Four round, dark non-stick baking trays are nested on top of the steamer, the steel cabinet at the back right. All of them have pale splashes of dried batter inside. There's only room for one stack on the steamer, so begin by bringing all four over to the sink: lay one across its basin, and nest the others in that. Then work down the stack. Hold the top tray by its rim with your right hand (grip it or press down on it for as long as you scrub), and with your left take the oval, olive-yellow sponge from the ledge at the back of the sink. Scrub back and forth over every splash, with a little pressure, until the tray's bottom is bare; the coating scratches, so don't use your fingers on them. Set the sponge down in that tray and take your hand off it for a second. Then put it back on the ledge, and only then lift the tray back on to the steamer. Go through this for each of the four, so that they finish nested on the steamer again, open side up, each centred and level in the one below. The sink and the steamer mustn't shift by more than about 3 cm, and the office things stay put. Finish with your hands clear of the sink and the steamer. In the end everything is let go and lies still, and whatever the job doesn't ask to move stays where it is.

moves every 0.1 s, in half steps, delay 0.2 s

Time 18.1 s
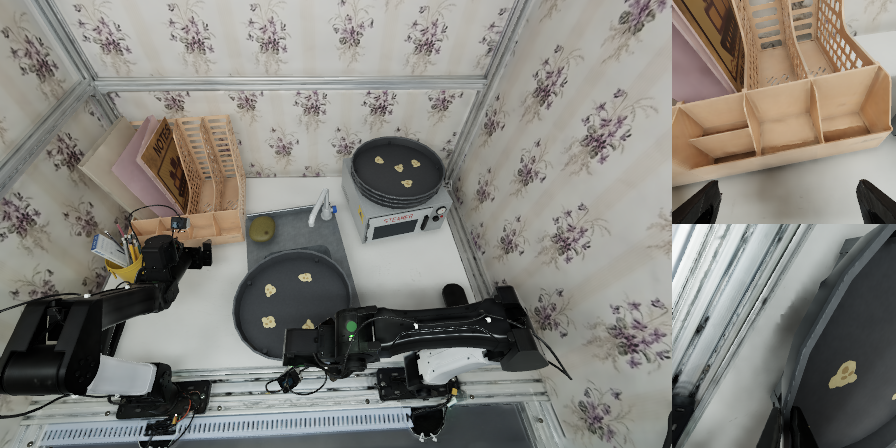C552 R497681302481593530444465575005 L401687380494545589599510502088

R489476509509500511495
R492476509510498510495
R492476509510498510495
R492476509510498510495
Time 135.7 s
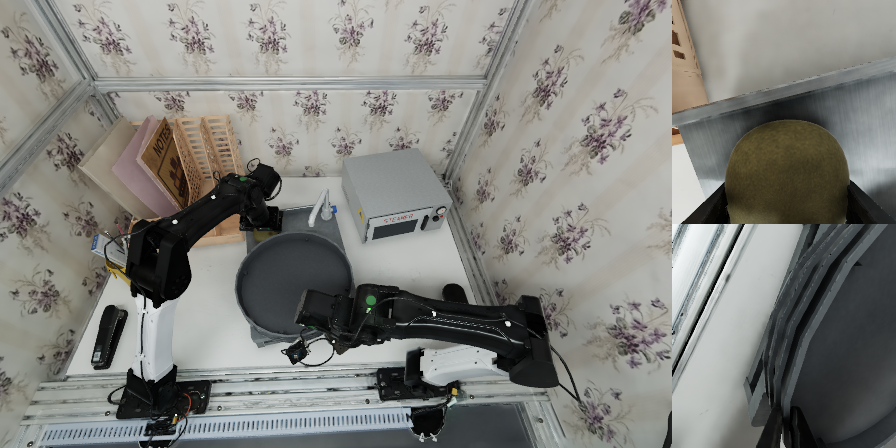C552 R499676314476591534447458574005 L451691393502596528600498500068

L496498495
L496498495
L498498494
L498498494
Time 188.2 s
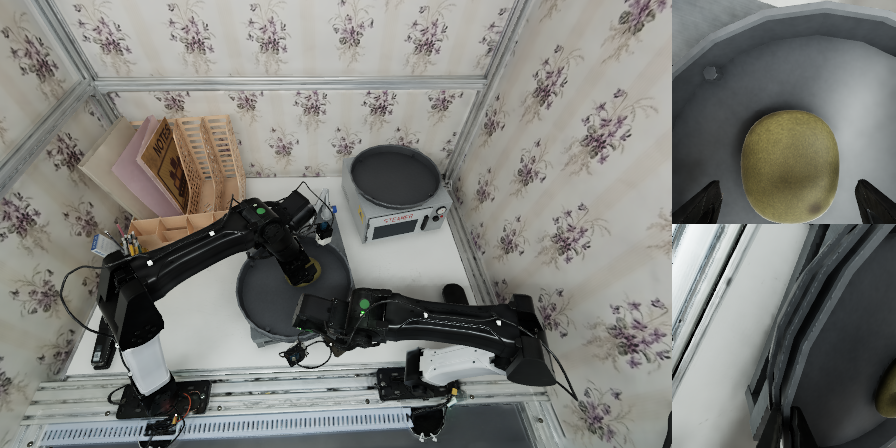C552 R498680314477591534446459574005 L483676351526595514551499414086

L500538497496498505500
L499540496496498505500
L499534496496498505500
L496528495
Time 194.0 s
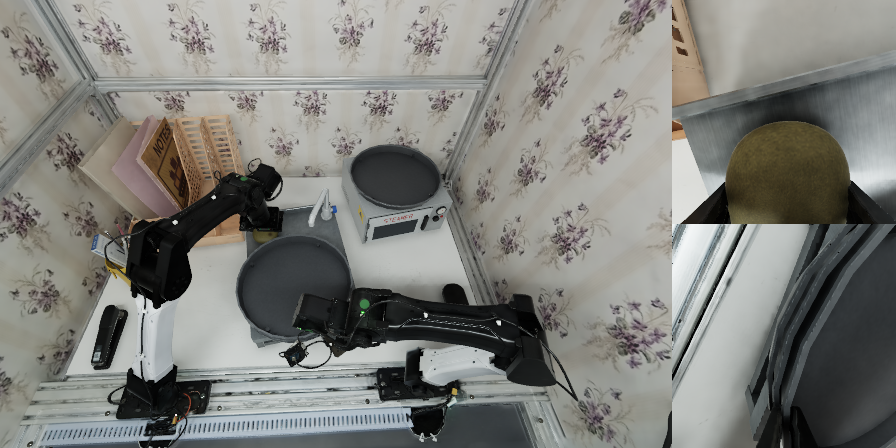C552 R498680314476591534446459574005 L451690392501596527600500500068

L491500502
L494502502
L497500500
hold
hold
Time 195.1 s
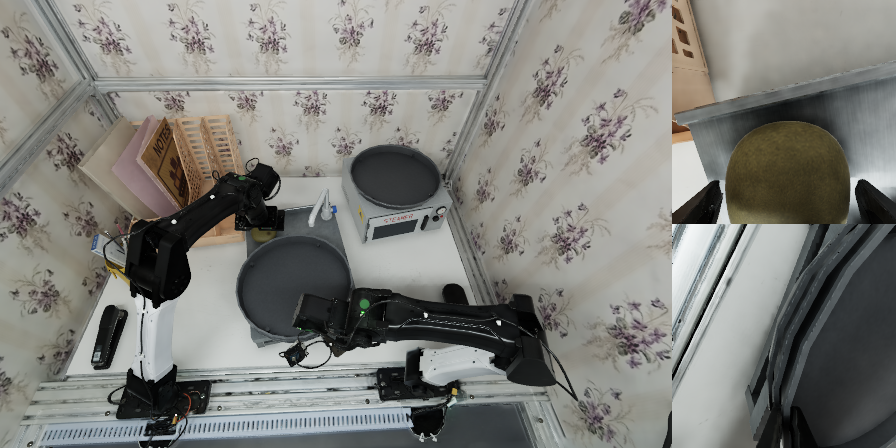C552 R498680314476591534446459574005 L450690393500596527600499501087

hold
L501480494
L501462489
L501428482
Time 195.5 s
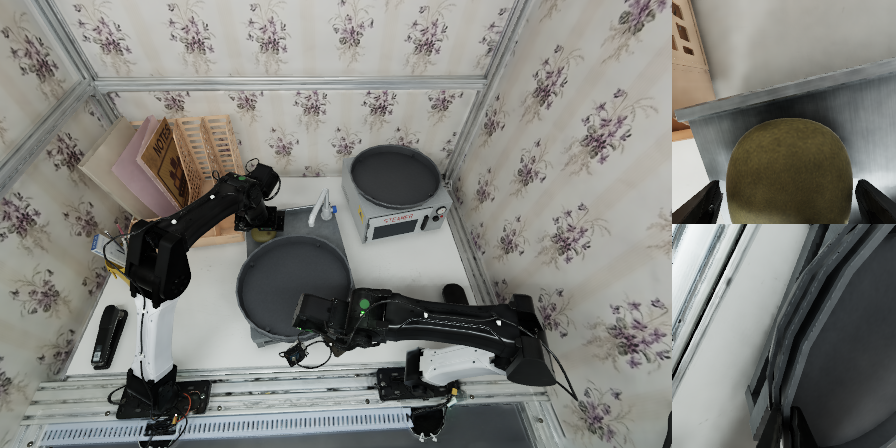C552 R498680314476591534446459574005 L450690392500597526600500501087

L498402474
L476394463509502498500
L453394453512502499500
L446414453513502500500
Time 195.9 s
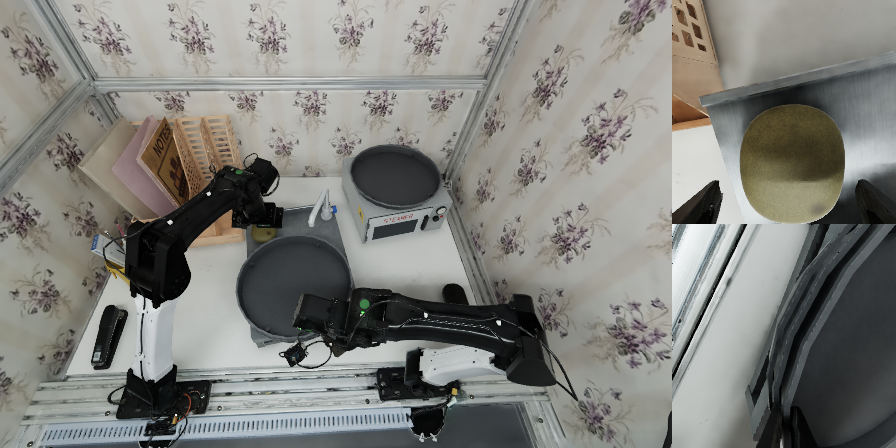C552 R498680314476591534446459574005 L449683390499597525600500502087

L447438468513502500500
L460468481508504501500
L471484489507506502500
L480482498510506500500
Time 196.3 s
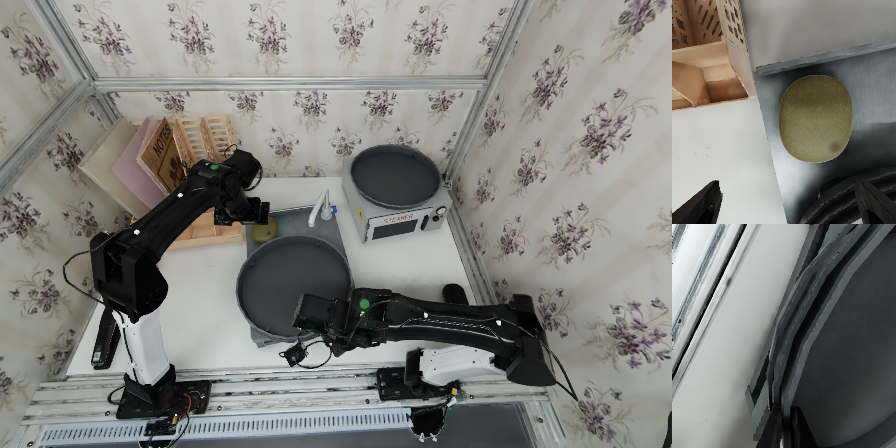C552 R498680314476591534446459574005 L441673383500596529600499504087

L482474499513506500500
L483466501514506499500
L483464501516506498500
L484468499514506499500
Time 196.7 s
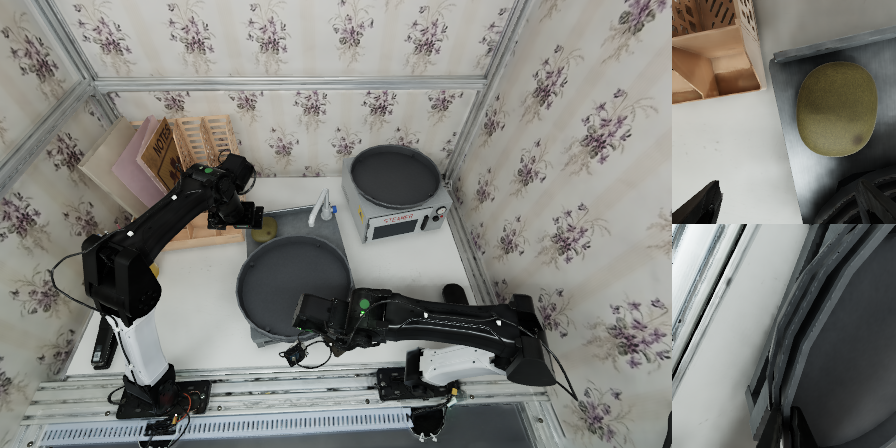C552 R498680314476591534446459574005 L438674382499596528600500503087

L488474501512506499500
L496474505512506499500
L499476506512504499500
L501478504510504497500
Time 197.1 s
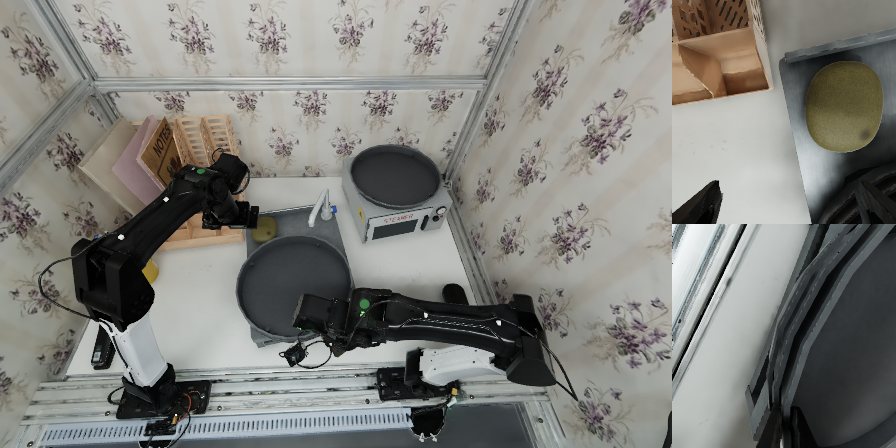C552 R498680314476591534446459574005 L436673381499596530600500503087

L501478504509504498500
L500476503509504498500
L500478503509504498500
L500482503507504499500
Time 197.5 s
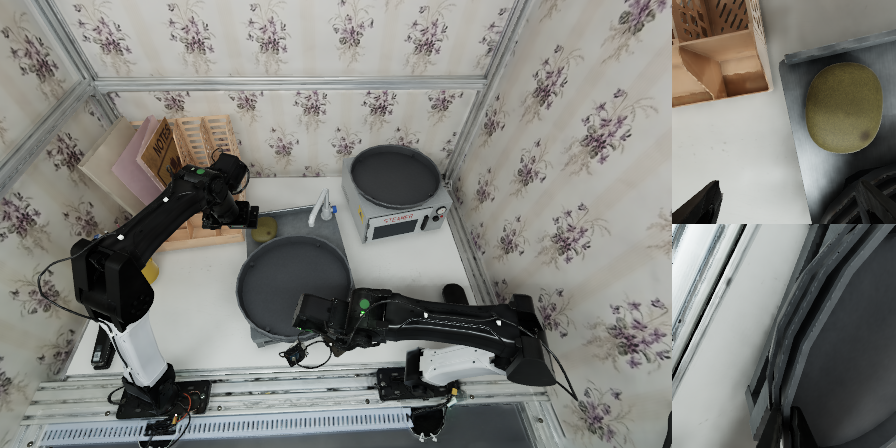C552 R498680314476591534446459574005 L436672382499595531600500502087

L500492503
hold
L498508501
L498508501
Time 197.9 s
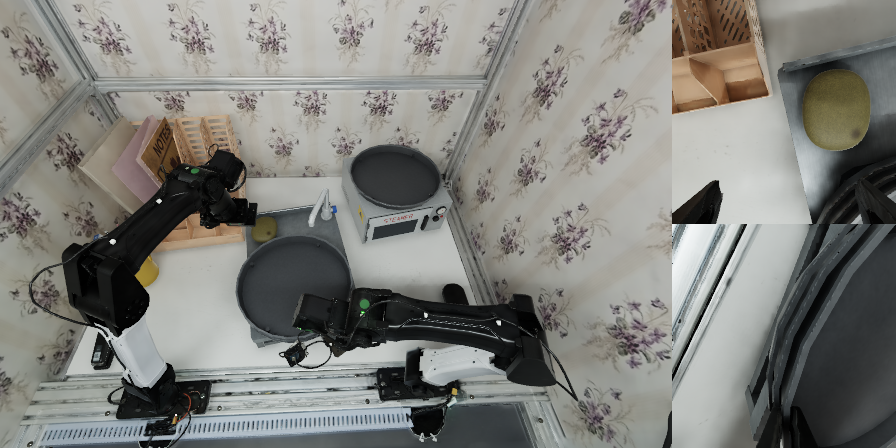C552 R498680314476591534446459574005 L436669382501594534600499500087

L500506500
L500506500
L500506500
L500506500
L500504500
L500504500
L500506500
L500504500
L500504500
L500504500
L500504500
L500504500
L500504500
R497492500
R496484501
R491468502500500503495
R488454501501498504495
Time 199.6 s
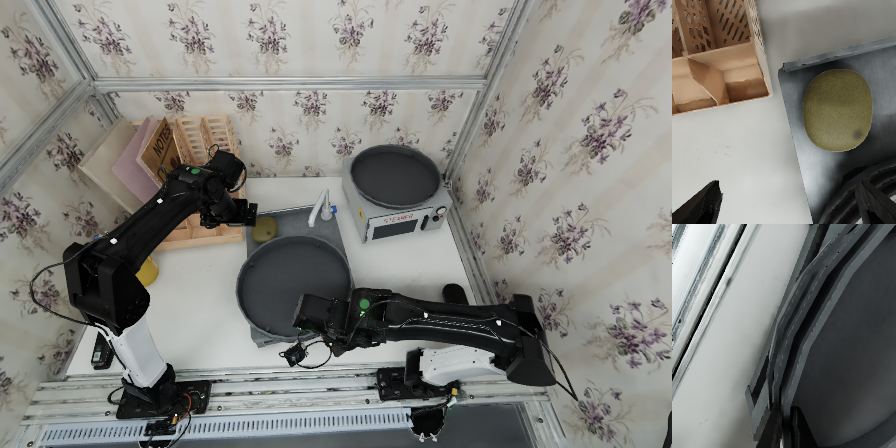C552 R498679314476591533447459574005 L436670382500594534600500500087

R491464502
R498482501
R506498501
R507502499499500493495
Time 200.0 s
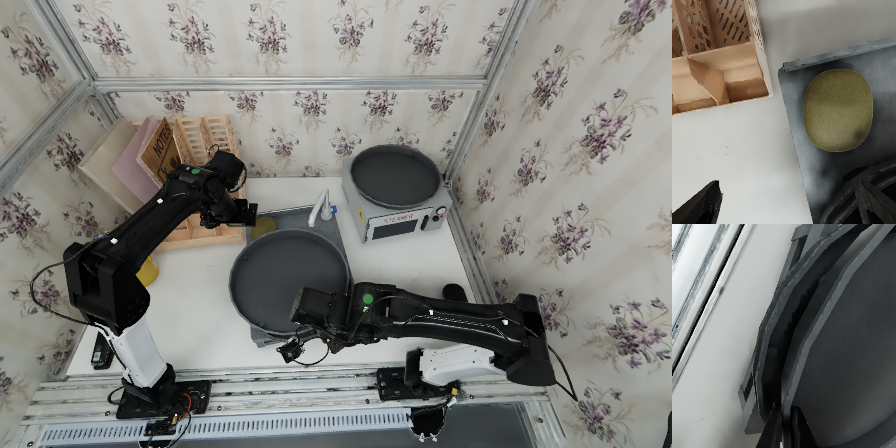C552 R496674314472590534448456573005 L436670382500594534600500500087

hold
hold
hold
R498496501
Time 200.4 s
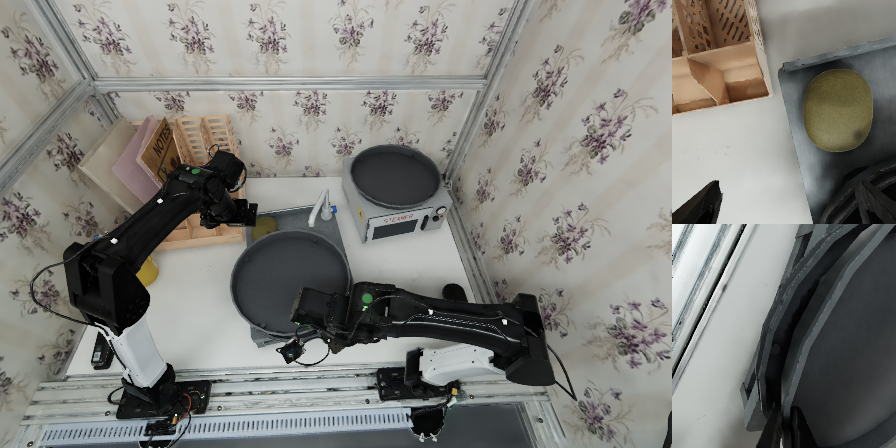C552 R497674313475591533447458574005 L436670382500594534600500500087

R498496501
hold
hold
hold
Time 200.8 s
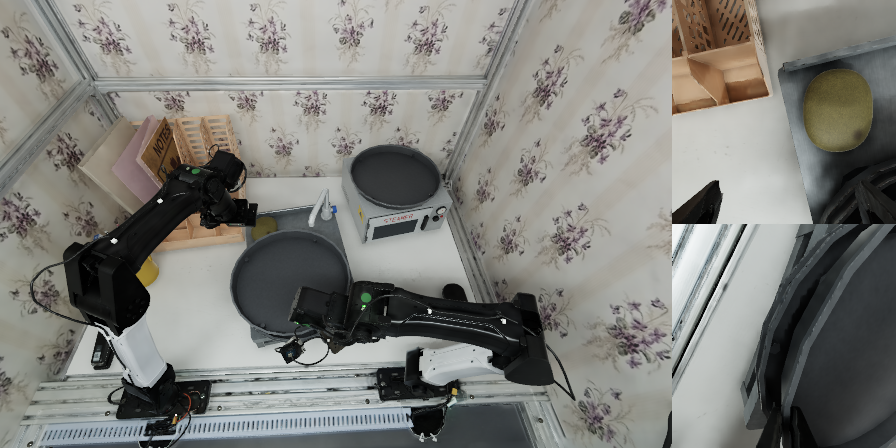C552 R497674313475591533447458574005 L436670382500594534600500500087

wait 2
R500496490
R499492476
R497480457503502500495
R496470440503504498495
R499436450506506501495
R507410467507508502495
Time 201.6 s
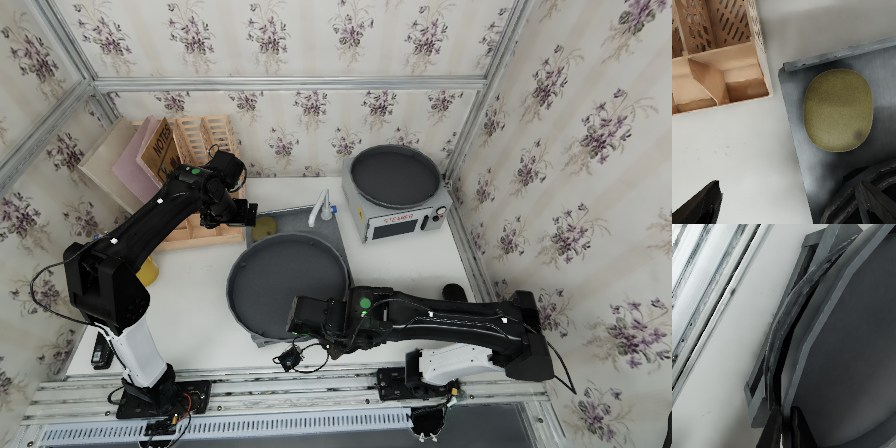C552 R495670306473591533443458571005 L436670382500594534600500500087

R522386498512506506495
R534378521516504505495
R552414548513506497495
R563448565509510493495
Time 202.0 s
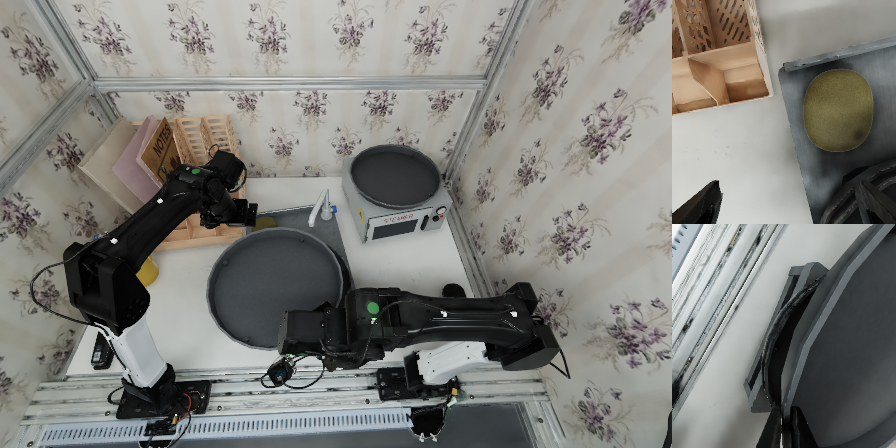C552 R494650303466587536447451569005 L436670382500594534600500500087

R570476577507512487495
R570488574504510489495
R561490569502506496495
R556494565499502498495
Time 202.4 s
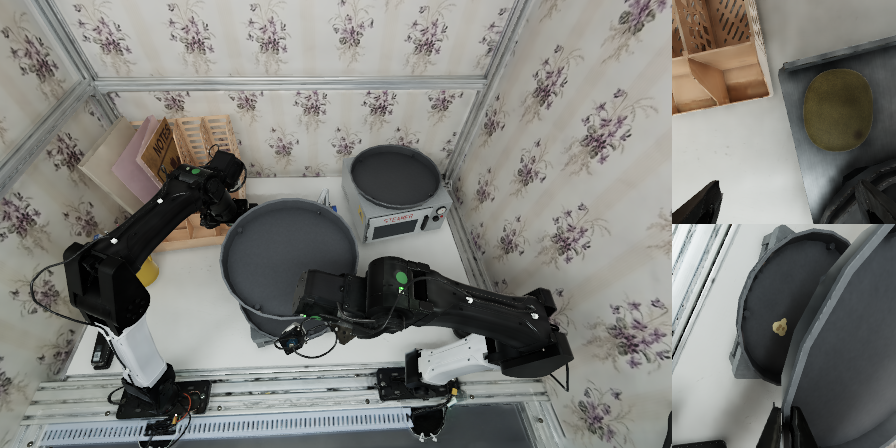C552 R502645315473587542452450572005 L436670382500594534600500500087

R535500539
R528506539497496500495
R524508544496496501495
R533508563497500502495
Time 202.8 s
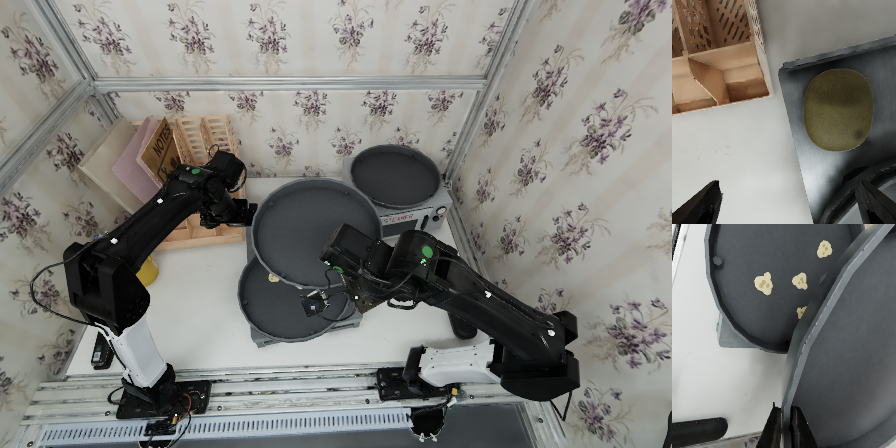C552 R511644326478587543455451575005 L436670382500594534600500500087

R521506547
R514506545499494506495
R514506550498494507495
R524506567498500507495
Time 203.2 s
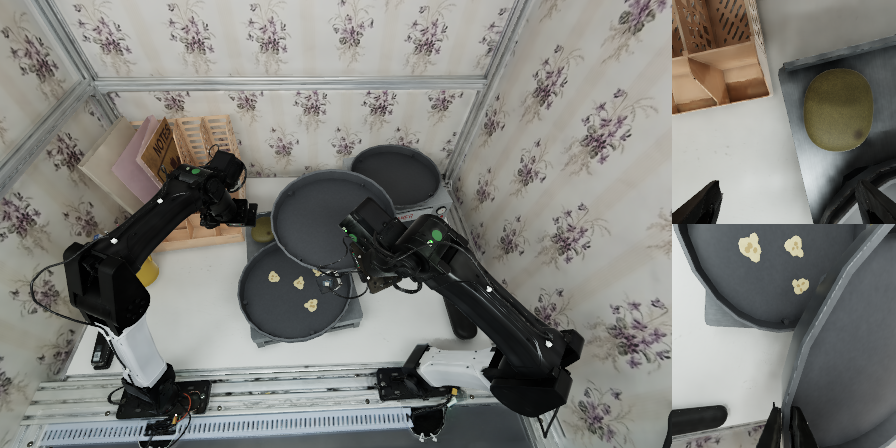C552 R518644335481588543459453578005 L436670382500594534600500500087

R512506551499498506495
R505502552501496507495
R507496558503496510495
R518494575503500510496
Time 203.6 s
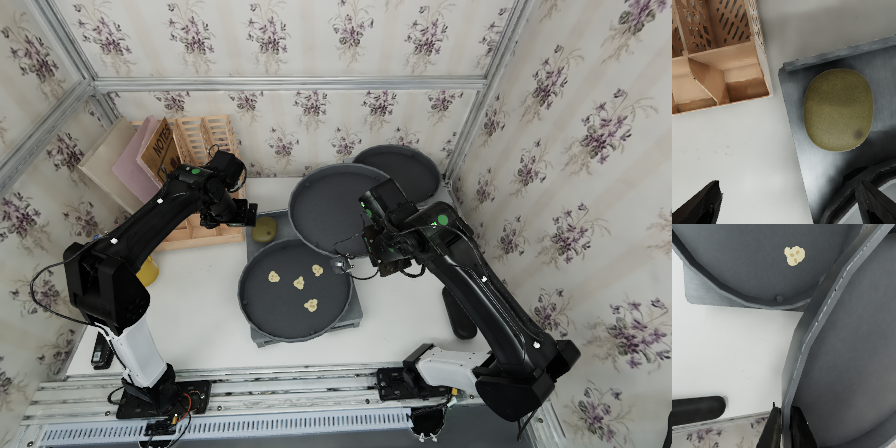C552 R525646344485589542463456581005 L436670382500594534600500500087

R509492561506500511495
R507490561506496511495
R509490564506496511495
R519488579504500512495
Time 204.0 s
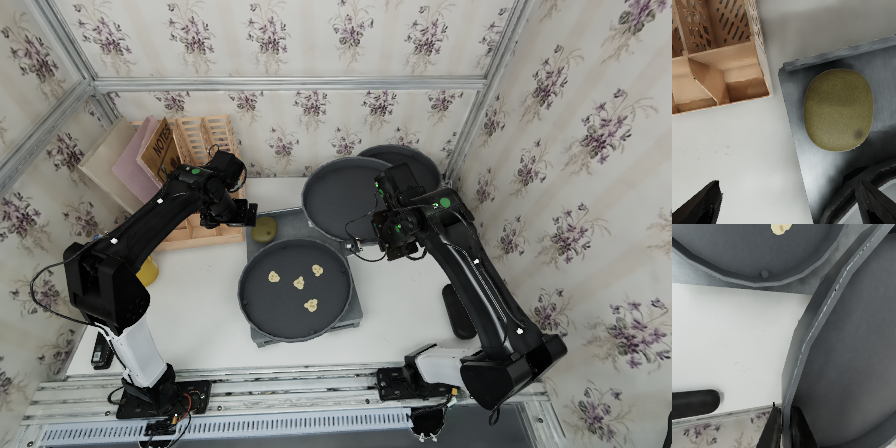C552 R531646353488590542467456584005 L436670382500594534600500500087

R512492564506500511495
R508492562506500511495
R512492564506500511495
R519488579506502511495
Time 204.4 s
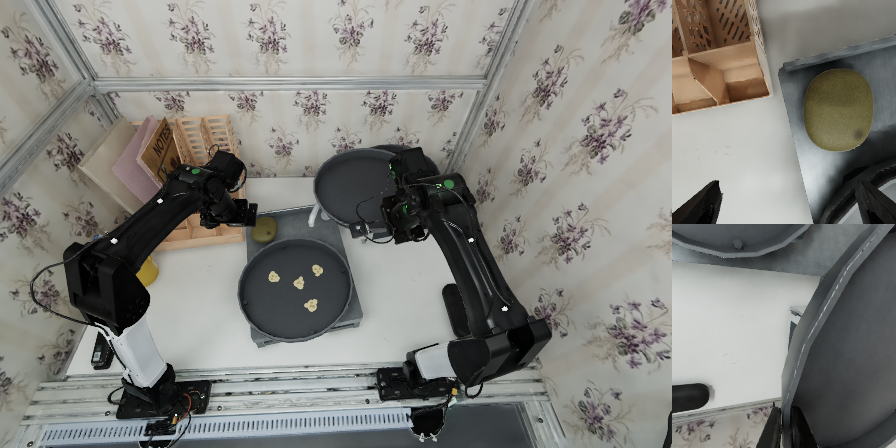C552 R536646362490590542471457585005 L436670382500594534600500500087

R515492565505502509495
R513494563505502509495
R515492565506502511495
R523492578506504511495
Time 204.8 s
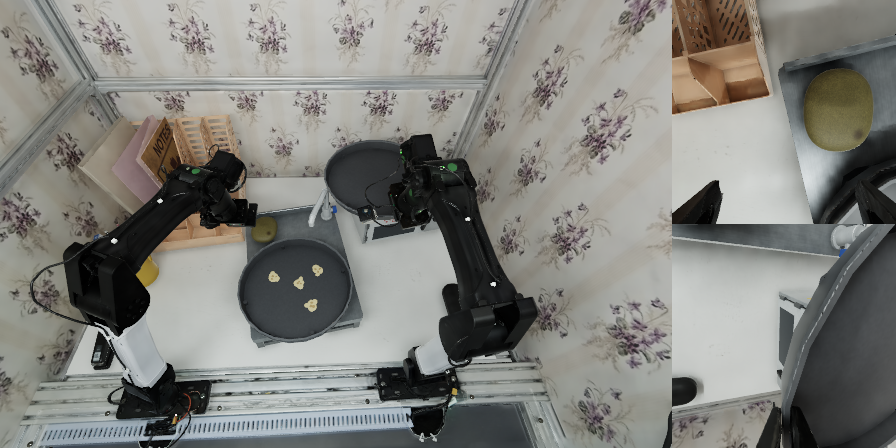C552 R542646372492590542475457587005 L436670382500594534600500500087

R517496561505502509495
R517498561505502509495
R518496565505502509495
R525492577505504509495
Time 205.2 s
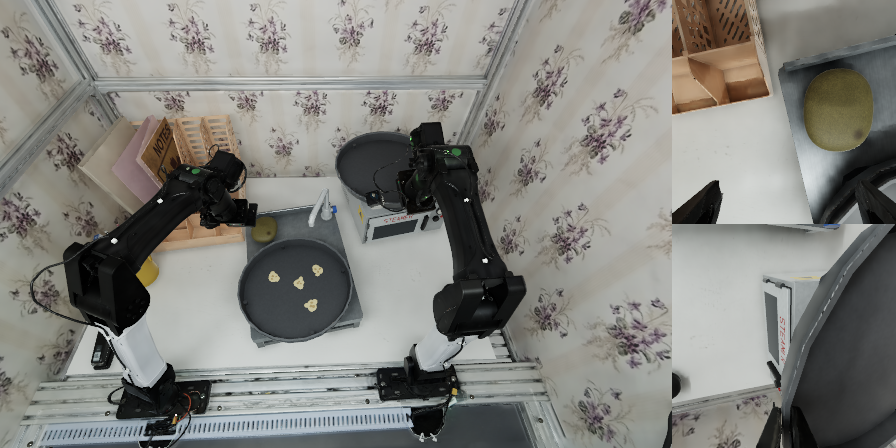C552 R548646381495590543480457588005 L436670382500594534600500500087

R517498558503502510495
R519514551499504508495
R516524551497504510495
R521526562500504510495
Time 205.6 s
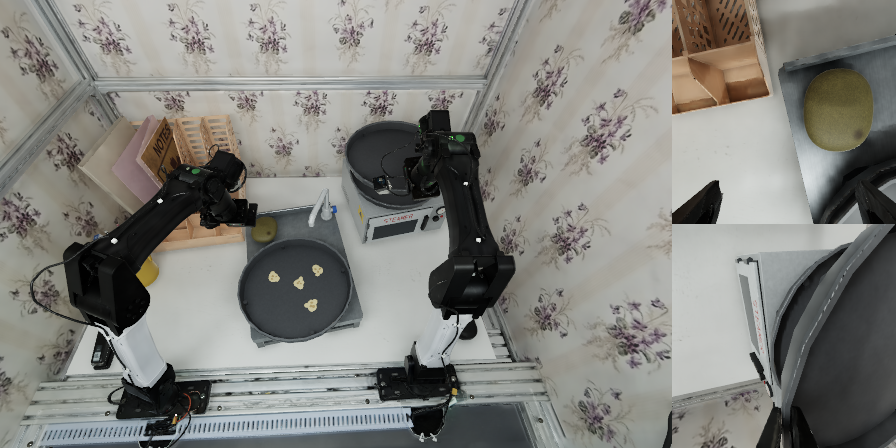C552 R554646393497590544484456588005 L436670382500594534600500500087

R514524550500504510495
R503532530502500509495
R492530519505498509495
R489532516505496509495
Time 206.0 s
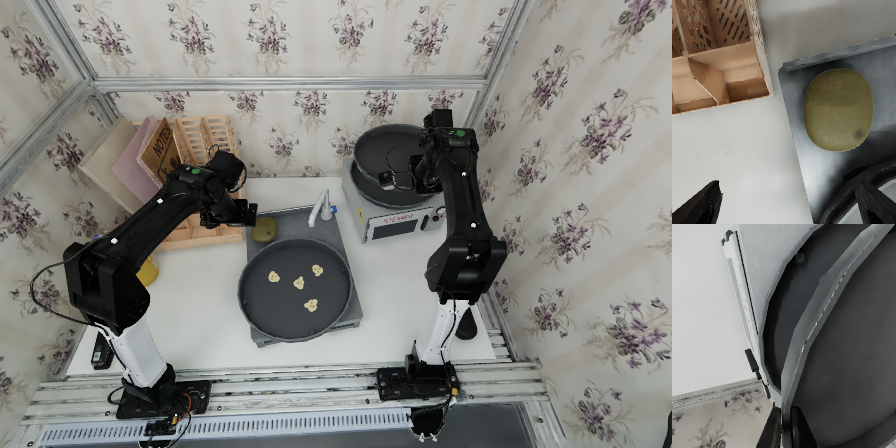C552 R558651398498591541488459590005 L436670382500594534600500500087

R487528510505496509495
R486514511509496508495
R486508511509496508495
R486502508511496507495
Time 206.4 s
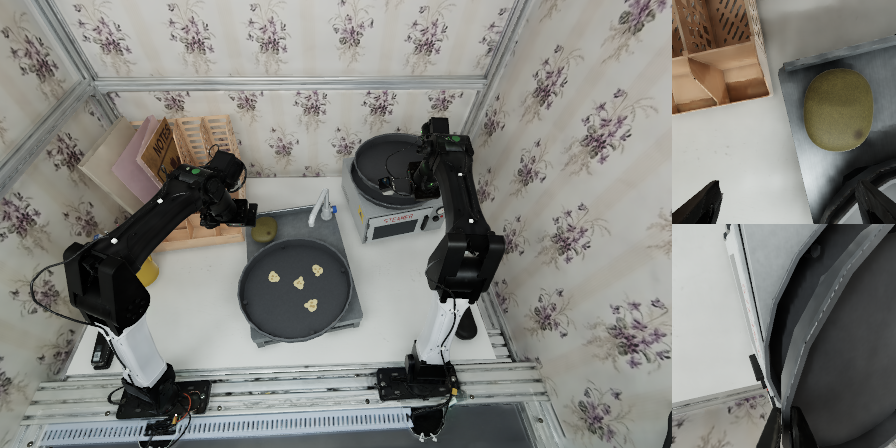C552 R558658399498592538488462592005 L436670382500594534600500500087

R486498508512496509495
R486500505509496508495
R488498504509496508495
R487490503512496509495
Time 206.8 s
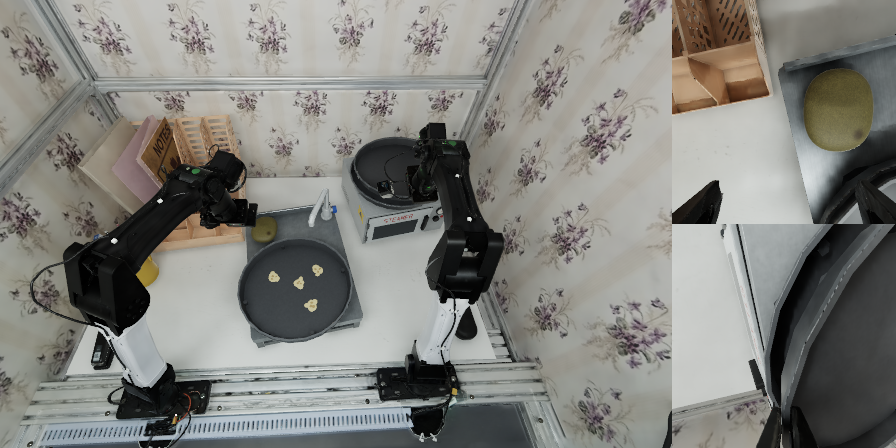C552 R558662400498593538488462592005 L436670382500594534600500500087

R487488503512496509495
R484484499509496508495
R484482499509496508495
R486482498509496508495
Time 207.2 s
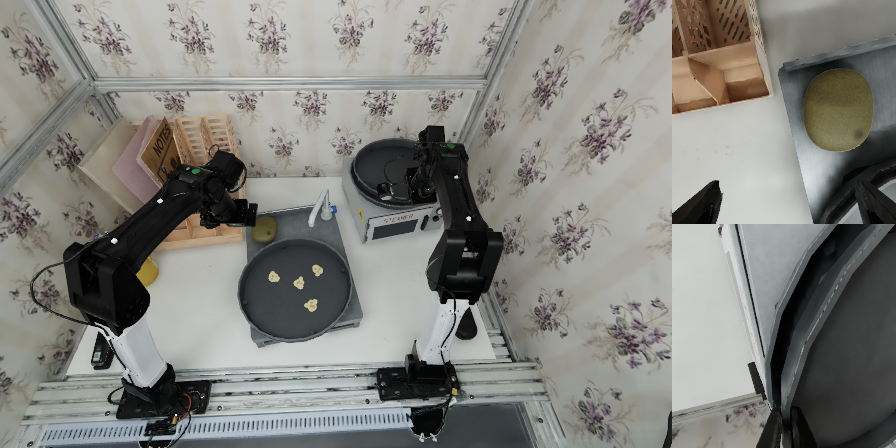C552 R558663401498592539488462591005 L436670382500594534600500500087

R487482500509496508495
R487482500509496508495
R488486501506496508495
R493492501504498505495
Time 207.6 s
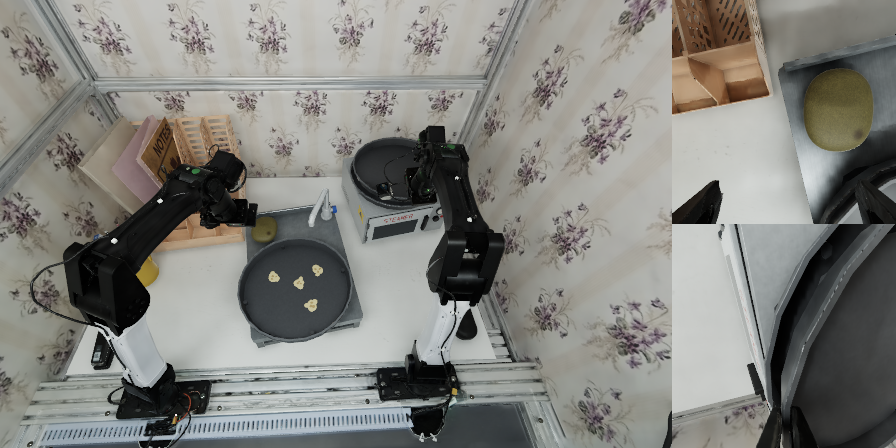C552 R557661400496591541488459590005 L436670382500594534600500500087

hold
R500504500
R502504499
hold
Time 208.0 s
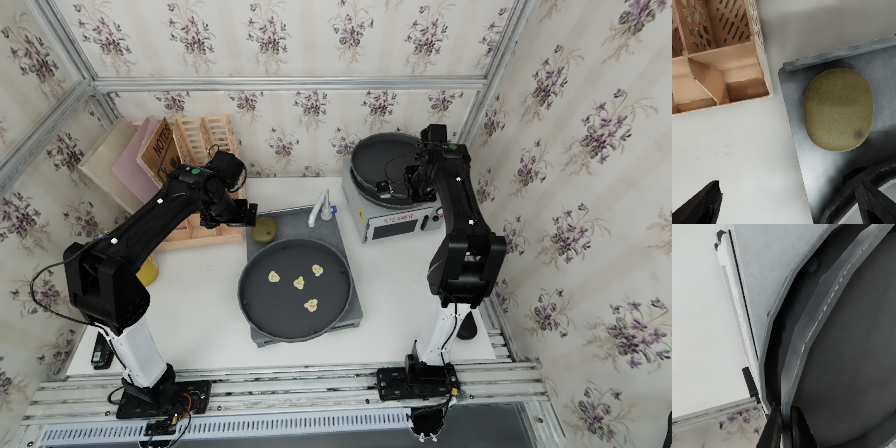C552 R556660401494590542488457590005 L436670382500594534600500500087

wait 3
R504510499496500498495
R505520496492500499495
R503520498492500499495
R503528498490500497495
R502534496492500499495
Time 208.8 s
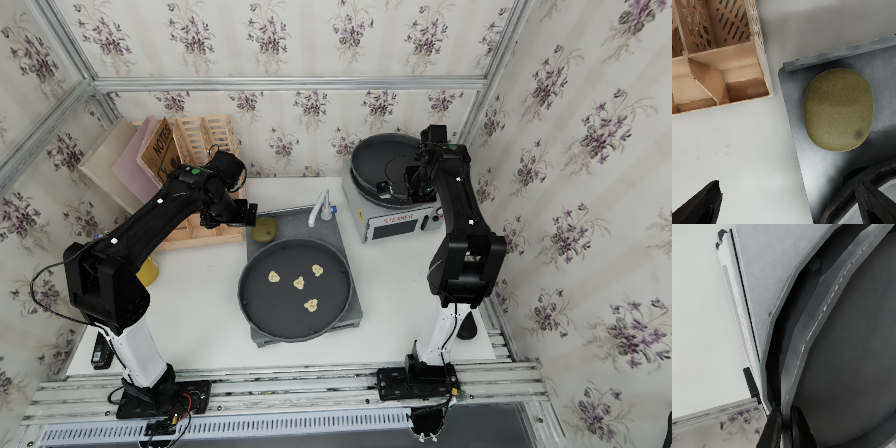C552 R556661401494590542488457590005 L436670382500594534600500500087

R502538496490500497495
R502538499492500499495
R502530503
R502530506
